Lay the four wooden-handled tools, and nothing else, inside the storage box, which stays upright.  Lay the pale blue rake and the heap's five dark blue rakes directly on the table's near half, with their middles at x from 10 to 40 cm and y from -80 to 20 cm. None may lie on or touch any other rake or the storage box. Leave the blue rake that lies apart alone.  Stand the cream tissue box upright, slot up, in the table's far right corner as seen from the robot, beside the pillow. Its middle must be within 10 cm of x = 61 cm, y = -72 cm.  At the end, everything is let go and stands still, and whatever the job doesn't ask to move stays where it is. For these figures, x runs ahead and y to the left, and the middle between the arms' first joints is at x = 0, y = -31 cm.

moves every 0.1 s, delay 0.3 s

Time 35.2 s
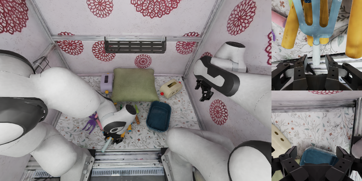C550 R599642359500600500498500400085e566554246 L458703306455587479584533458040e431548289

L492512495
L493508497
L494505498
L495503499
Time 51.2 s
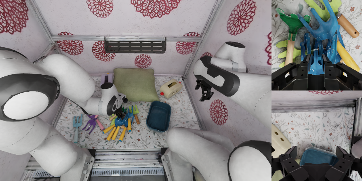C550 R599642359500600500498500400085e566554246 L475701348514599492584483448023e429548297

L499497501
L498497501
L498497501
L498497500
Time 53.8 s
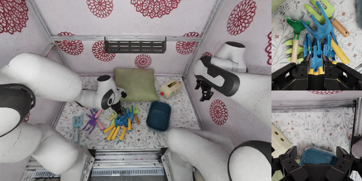C550 R599642359500600500498500400085e566554246 L474688350516598492582482446023e420546285

L499502502
L500502502
L501501501
L502501501
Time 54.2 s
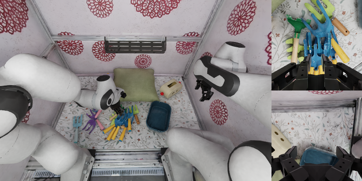C550 R599642359500600500498500400085e566554246 L473688349515598491583483447023e420546284

L503501500
L503501500
L503501500
L503501501
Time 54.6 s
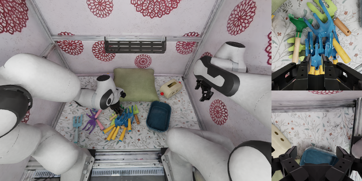C550 R599642359500600500498500400085e566554246 L472688350514599492584483448023e419546284

L502501501
L502501501
L501502501
L501502501
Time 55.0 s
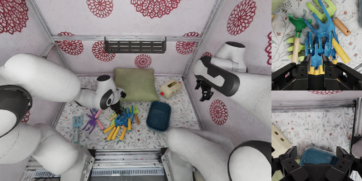C550 R599642359500600500498500400085e566554246 L472688349514599491584483448023e419546284

hold
hold
hold
hold
hold
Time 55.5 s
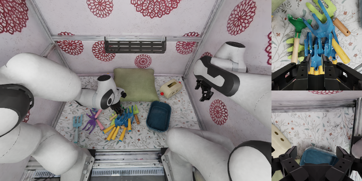C550 R599642359500600500498500400085e566554246 L473689350514599491584483448023e420546285

hold
L501510499
L502519499
L502521499
L503525498
L504524498501499499500
L504520499
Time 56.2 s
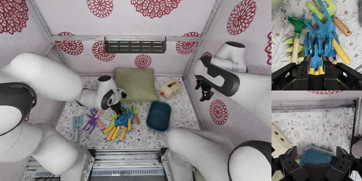C550 R599642359499600500498500400085e566554246 L473690349514599491584484448023e421546287

L504517500
L504514501
L504511502
L505510502
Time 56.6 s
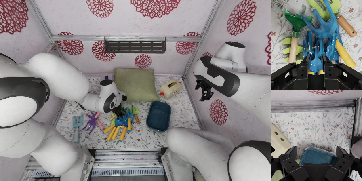C550 R599642359499600500498500400085e566554246 L473697348513599491585484450023e425547293

L505510501
L505510501
L504508500
L503506501
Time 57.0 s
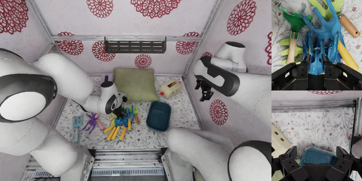C550 R599642359499600500498500400085e566554246 L474700348513599490585484450023e428548296

L503503501
L503501502
L503501501
L503501501
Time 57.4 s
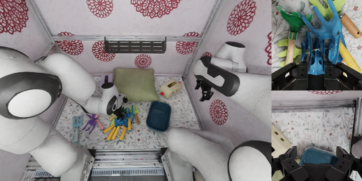C550 R599642359499600500498500400085e566554246 L474702348513599490585484450023e429549298

L501501500
hold
hold
hold
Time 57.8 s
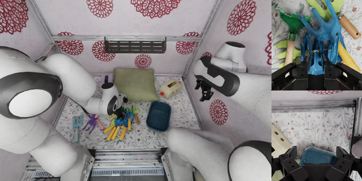C550 R599642359499600500498500400085e566554246 L475702348514599491584483449023e430549298

hold
hold
hold
hold
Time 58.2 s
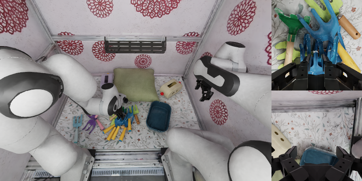C550 R599642359499600500498500400085e566554246 L475703348514599492584483449023e430549299

hold
hold
hold
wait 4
L499489501
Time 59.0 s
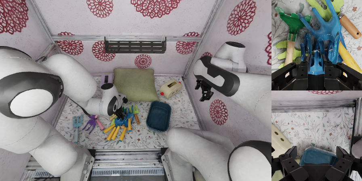C550 R599642359499600500498500400085e566554246 L475703348514599492584483449023e430549298

L498480502
L496468503
L494458502
L493458501
L492461500
L491474497
L492485495
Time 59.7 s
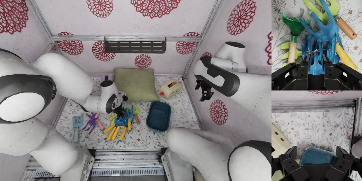C550 R599642359499600500498500400085e566554246 L475697350515599492583483447023e426548294

L493493494498498502500
L494496495498498502500
L495496496498498502500
L495496497498498502500
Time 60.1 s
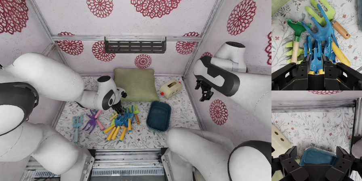C550 R599642359499600500498500400085e566554246 L474690351516598493583482447023e421546287

L496495497
L498495498
L500496499
L501498499
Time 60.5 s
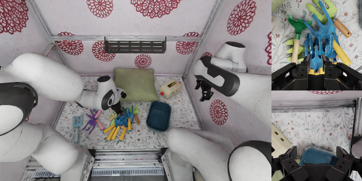C550 R599642359499600500498500400085e566554246 L473690350515599492584483448023e421546286

L501500498
L501501498
L501502498
hold
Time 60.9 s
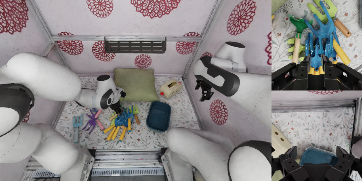C550 R599642359499600500498500400085e566554246 L472688350515599491584483449023e420546285

hold
hold
hold
hold
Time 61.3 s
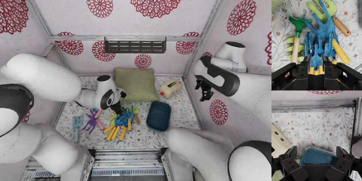C550 R599642359499600500498500400085e566554246 L473689349515599491584483449023e420546285

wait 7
L502511500
L504520499
L504522498
L505526498
L505526498
L505524499
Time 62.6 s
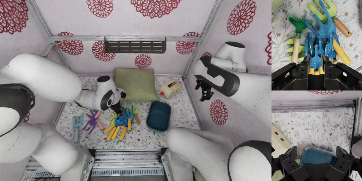C550 R599642359499600500498500400085e566554246 L473690350515599493584484449023e421546286

L505521500
L506518501
L507515501
L508514502
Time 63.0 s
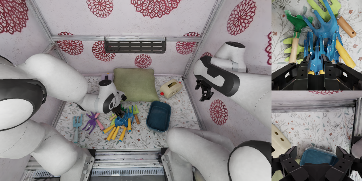C550 R599642359499600500498500400085e566554246 L473696349514599493585484450023e424547291

L509514502
L509514502
L508512502
L508509502
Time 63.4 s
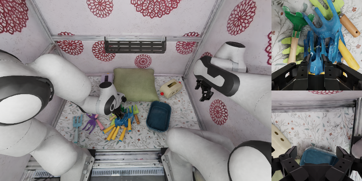C550 R599642359499600500498500400085e566554246 L473699348514599492585485450023e427548294

L508507503
L508505503
L507505503
L507505502
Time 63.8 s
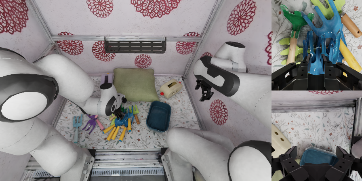C550 R599642359499600500498500400085e566554246 L473701348513599492585485450023e428548296

L506505502
L504504502
L501503502
hold
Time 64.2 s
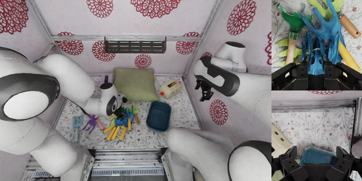C550 R599642359499600500498500400085e566554246 L474702348514599492585483449023e429548297

hold
L498498501
L498498500
L498498500
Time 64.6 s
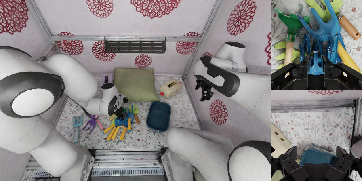C550 R599642359499600500498500400085e566554246 L475703348515599491584483449023e430549299

L499498500
L499498499
L500498499
L500498499
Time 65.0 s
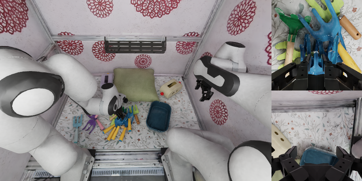C550 R599642359499600500498500400085e566554246 L475703349515599491584483449023e430549299

L500498499
L500498499
L500498499
L500498499
L499498499
L499498499
L499498499
L499499499
L498499498
L498500498
L498500498
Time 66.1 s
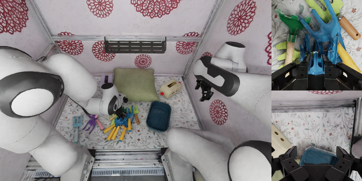C550 R599642359499600500498500400085e566554246 L475703349515599492584483449023e430549299

L499500498
hold
hold
hold
hold
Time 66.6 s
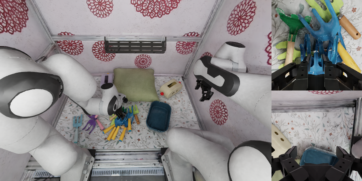C550 R599642359499600500498500400085e566554246 L475702349515599492584483449023e430549299

L500500500500500500477
L500500500500500500477
L500500500500500500480
L500500500500500500491
L500500500500500500491
L500500500500500500491
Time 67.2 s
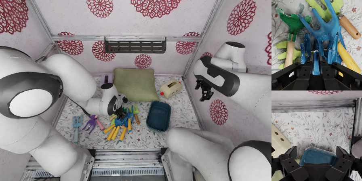C550 R599642359499600500498500400085e566554246 L475702349515599492584483449009e430549298

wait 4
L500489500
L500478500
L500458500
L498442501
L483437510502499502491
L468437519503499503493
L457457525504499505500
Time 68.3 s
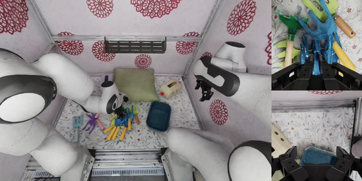C550 R599642359499600500498500400085e566554246 L476697348515598490583482448008e426548293

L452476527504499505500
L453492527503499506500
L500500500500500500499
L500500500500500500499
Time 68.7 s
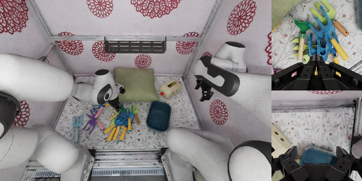C550 R599642359499600500498500400085e566554246 L469680353513599493583485447001e416545278

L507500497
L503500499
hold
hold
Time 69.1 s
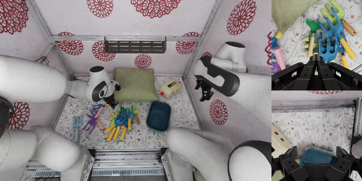C550 R599642359499600500498500400085e566554246 L463678356511599495584488447001e414546275

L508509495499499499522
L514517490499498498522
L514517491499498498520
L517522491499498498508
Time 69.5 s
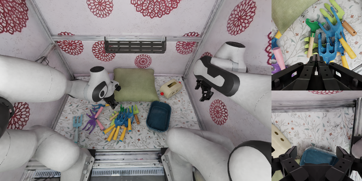C550 R599642359499600500498500400085e566554246 L463678356511599495584488447002e414546275

L518524493499498499500
L519526494499497499500
L518525495498497499500
L516523497498497499500
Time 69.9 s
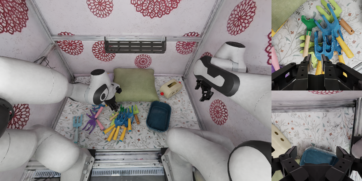C550 R599642359499600500498500400085e566554246 L465680353512599494584486448023e414546276

L513519499
L512517501
L512515501
L513515501
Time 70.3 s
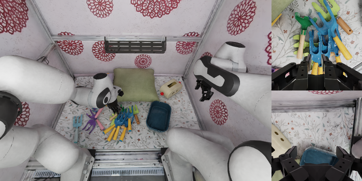C550 R599642359499600500498500400085e566554246 L468685350514599492585484449023e417545279

L513515500500498499500
L513516500
L511514501
L508512502
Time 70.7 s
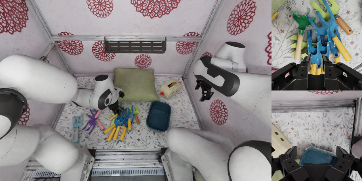C550 R599642359499600500498500400085e566554246 L470687349514599492585484450023e418545282

L507510503
L506509503
L507508504
L507508504
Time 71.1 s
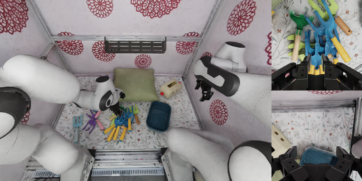C550 R599642359499600500498500400085e566554246 L471689348514599492585483451023e419546283

L506508503
L505506502
L504504502
L503500503
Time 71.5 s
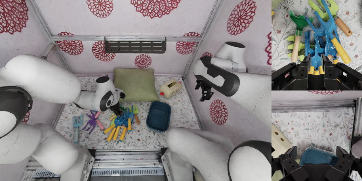C550 R599642359499600500498500400085e566554246 L472690348515599493586484451023e420546284

L502498503
L501498502
L499498500
L498499499
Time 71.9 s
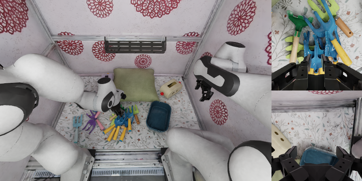C550 R599642359499600500498500400085e566554246 L473691349514599492586484451023e422546287

L498499499
L498499499
L498499499
L498499499
L498499499
L498499499
L498499499
L498499499
L498499499
L498499499
L498499498
L499508496
L499515495
L500516496
L502519498
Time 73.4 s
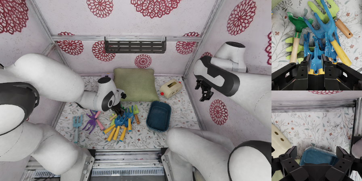C550 R599642359499600500498500400085e566554246 L473691349515599492586483452023e422546287

L505521500501501500500
L506520501
L506520501
L506518502
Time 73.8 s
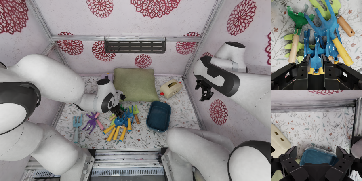C550 R599642359499600500498500400085e566554246 L472694347515598491587482453023e422546288

L507516502
L508516503
L509516503
L509515504
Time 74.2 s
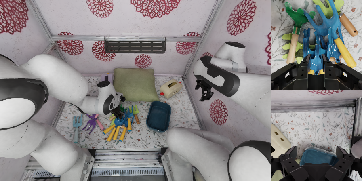C550 R599642359499600500498500400085e566554246 L472697347515598491587482454023e425547292

L509512504
L509510505
L509508506
L509507506
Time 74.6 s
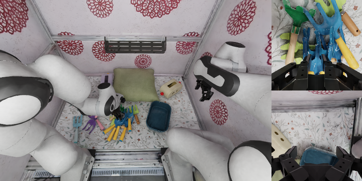C550 R599642359499600500498500400085e566554246 L472700346515598491587482454023e427547294

L508506505
L507506504
L505505502
L503504502
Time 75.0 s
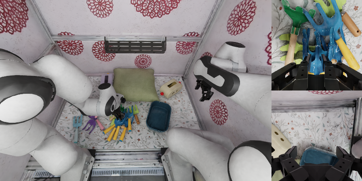C550 R599642359499600500498500400085e566554246 L472701347515598491587483453023e428548295

hold
hold
L499498500
L499497500
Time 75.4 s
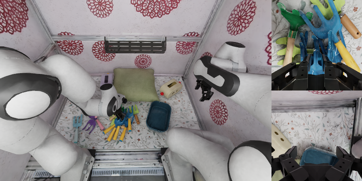C550 R599642359499600500498500400085e566554246 L474703347515599492586483452023e429549298

L498497500
L498497500
L498497500
L498497500
L498497500
L498497500
L498497499
L498497499
L498498499
L498499498
L497500498
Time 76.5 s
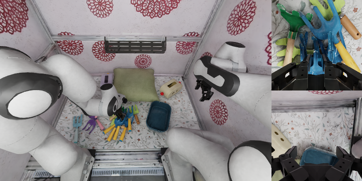C550 R599642359499600500498500400085e566554246 L474702348515599492586483452023e430549298

L497500498
L498500498
hold
hold
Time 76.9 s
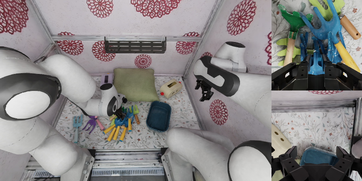C550 R599642359499600500498500400085e566554246 L474702348515599492586483452023e429549298

hold
hold
L501500500499500500477
L501500500499500500477
L501500500500500500479
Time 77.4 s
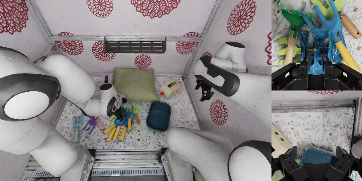C550 R599642359499600500498500400085e566554246 L474702347515599492586483452023e429549297

L501500501500500500491
L501500501500500500491
L501500501500500500491
hold
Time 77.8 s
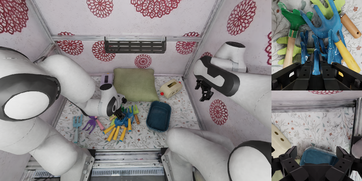C550 R599642359499600500498500400085e566554246 L474702347515599492586483452009e429548297

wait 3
L501488501
L501476501
L500455501
L499437502
L485440507502499501491
L472449511503499503491
L461463514503499504491
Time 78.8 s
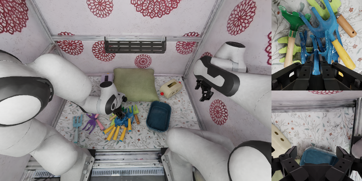C550 R599642359499600500498500400085e566554246 L474696347515598490585482451009e425547292

L466481509502499504491
L464493509502499505491
L462499510502501506491
L457501513502502506491
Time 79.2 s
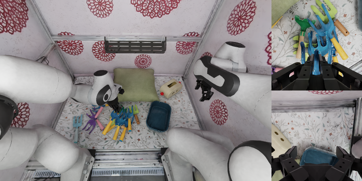C550 R599642359499600500498500400085e566554246 L468680352514599492586484451009e415545277

L464501511502502505491
L463501513502502504491
L461501513502503505491
L457501515502503505491
